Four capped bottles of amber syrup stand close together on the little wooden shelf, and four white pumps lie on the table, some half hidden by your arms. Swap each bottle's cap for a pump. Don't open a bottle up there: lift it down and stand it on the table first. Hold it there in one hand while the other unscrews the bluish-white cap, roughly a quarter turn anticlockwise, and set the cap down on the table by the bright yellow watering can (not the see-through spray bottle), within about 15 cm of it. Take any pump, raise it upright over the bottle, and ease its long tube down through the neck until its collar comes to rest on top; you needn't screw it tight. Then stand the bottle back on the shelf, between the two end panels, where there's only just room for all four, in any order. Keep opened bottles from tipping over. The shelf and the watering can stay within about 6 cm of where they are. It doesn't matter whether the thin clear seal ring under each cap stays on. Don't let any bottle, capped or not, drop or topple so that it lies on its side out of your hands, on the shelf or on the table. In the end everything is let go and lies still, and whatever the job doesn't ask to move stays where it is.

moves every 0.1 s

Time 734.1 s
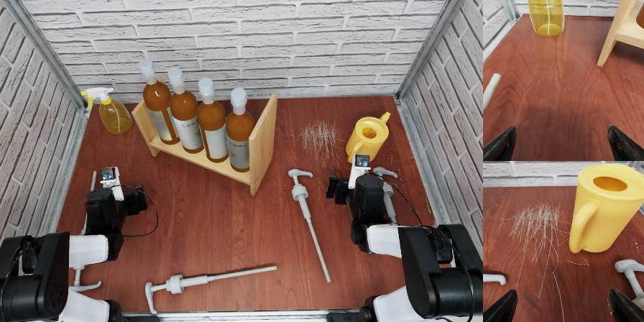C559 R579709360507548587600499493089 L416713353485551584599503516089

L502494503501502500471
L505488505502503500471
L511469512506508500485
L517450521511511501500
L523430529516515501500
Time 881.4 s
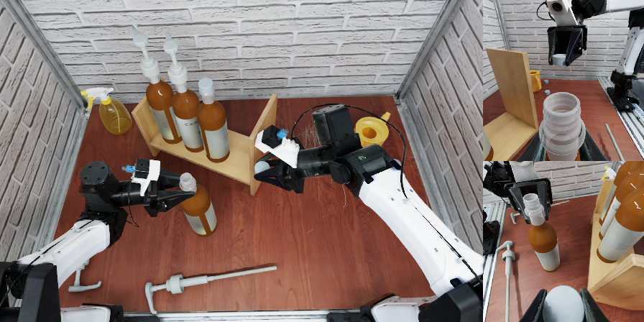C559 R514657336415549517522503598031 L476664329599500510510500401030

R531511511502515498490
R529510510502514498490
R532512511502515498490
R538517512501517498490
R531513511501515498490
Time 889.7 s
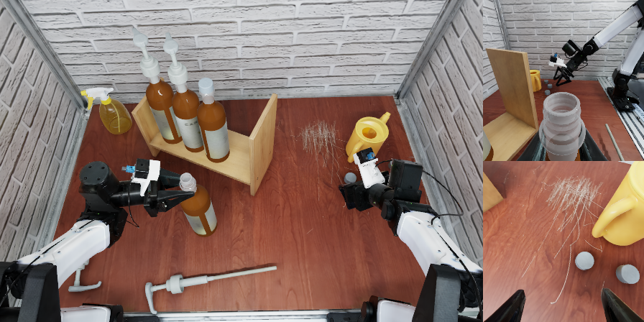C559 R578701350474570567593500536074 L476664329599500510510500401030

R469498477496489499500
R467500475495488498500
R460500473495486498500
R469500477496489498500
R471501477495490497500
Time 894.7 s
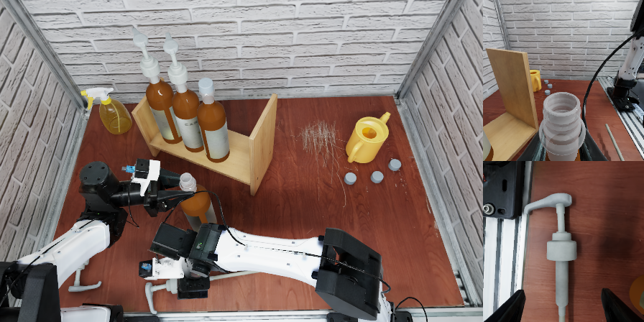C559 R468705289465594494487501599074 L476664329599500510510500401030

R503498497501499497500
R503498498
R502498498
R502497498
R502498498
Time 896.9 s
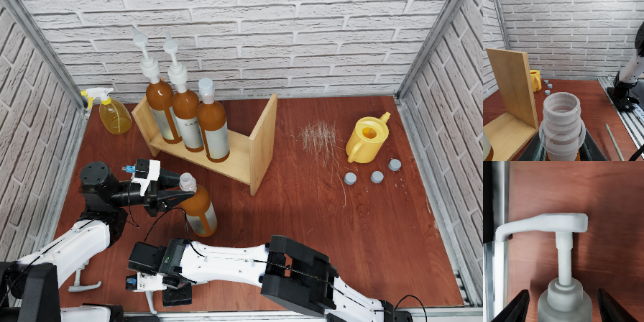C559 R458722286477597497484500599066 L476664329599500510510500401030

hold
hold
hold
R500502500499502500492
R501502500499501500492
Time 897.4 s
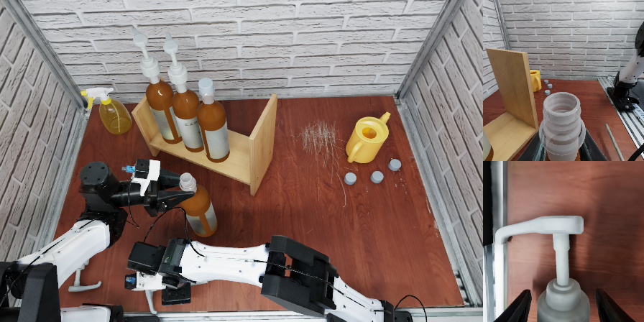C559 R458722287477597497486500599060 L476664329599500510510500401030

R501502500500501500495
R501502500
R502502500
R501502500
R501502500500500499460
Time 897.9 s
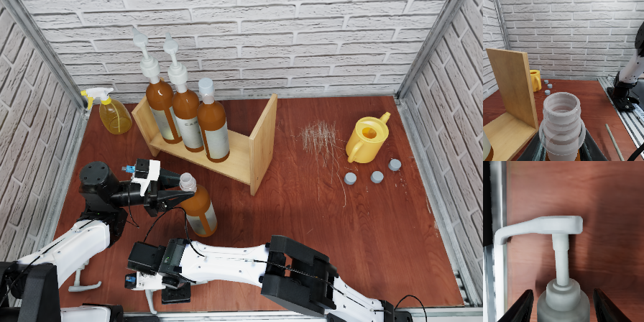C559 R458722287477597497487500599051 L476664329599500510510500401030

R502502500500500499460
R502502500500500499460
R501501500500499499460
R501501500500500499460
R503495502500500501490
R503488504
R508470509499500505490
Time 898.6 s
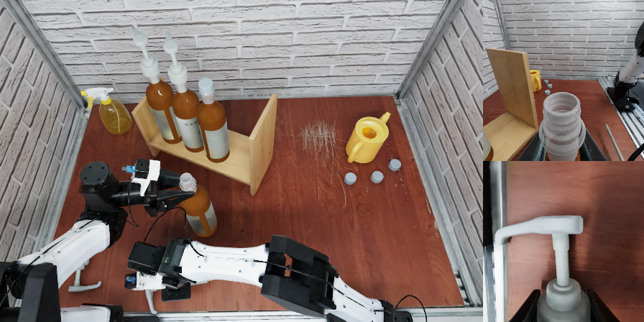C559 R458722287477597497487500599044 L476664329599500510510500401030

R512451514499500508490
R516429515499502515490
R514409517499505522490
R506423511500503520490
R503423509500504523490
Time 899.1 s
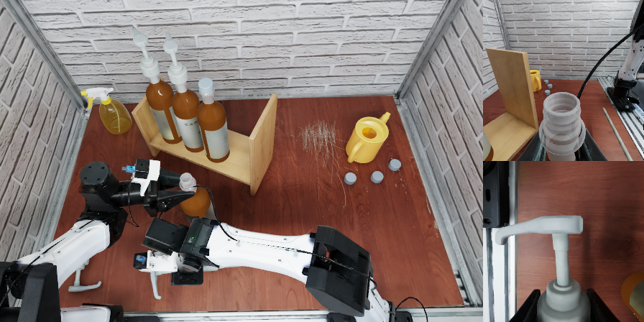C559 R465702293465594498493500600044 L476664329599500510510500401030

R506428509499505525490
R515424509499506527490
R515411513500508531490
R504424511501506527490
R504425510501505528490
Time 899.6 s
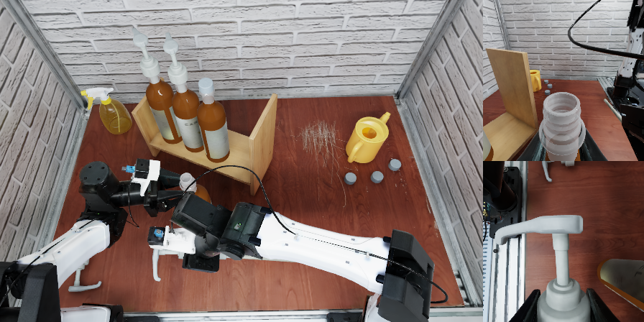C559 R472680297443582502502499600044 L476664329599500510510500401030

R508429510501506528490
R516422512502507529490
R511430511503505525490
R510421511504505528490
R513421511504506528490
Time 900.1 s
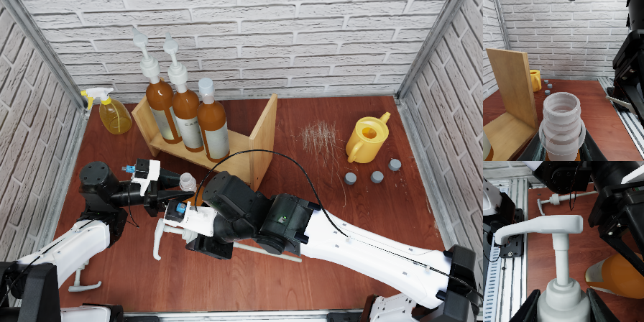C559 R478662301426567508511500599044 L476664329599500510510500401030

R519415513505507529490
R514428510505506524490
R515423510506506525490
R516420512506507525490
R520409516508509527490
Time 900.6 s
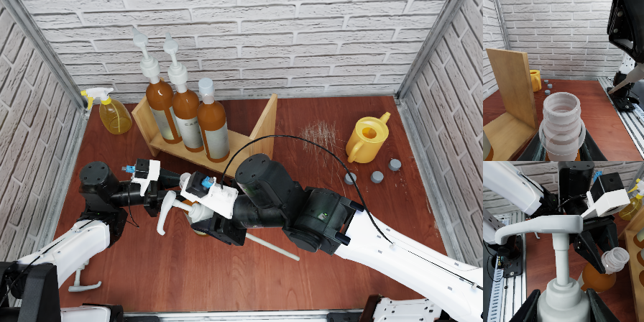C559 R484644307416551518522502598044 L476664329599500510510500401030

R517417512509507524490
R518408510511507525490
R514429505509504520490
R516421510509507521490
R520412513511509523490
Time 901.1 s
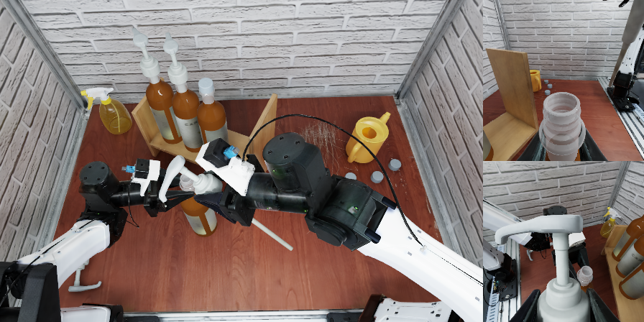C559 R488626312411535528530502595044 L476664329599500510510500401030

R518420510510508521490
R518414512512510522490
R518413515512512522490
R516424513511510519490
R511420518513512521490
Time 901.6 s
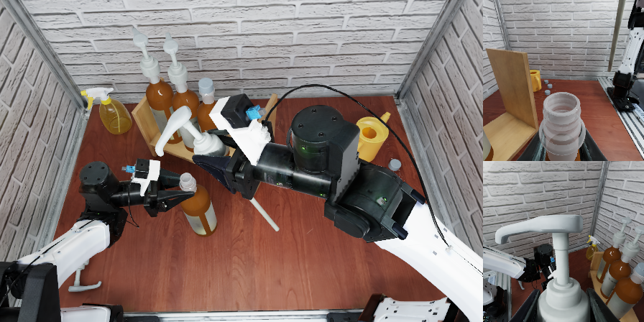C559 R491604318410516539540501592044 L476664329599500510510500401030

R506420521513513521490
R492418526515514525490
R483419527518514528490
R480435518517511526490
R483446510515507523490
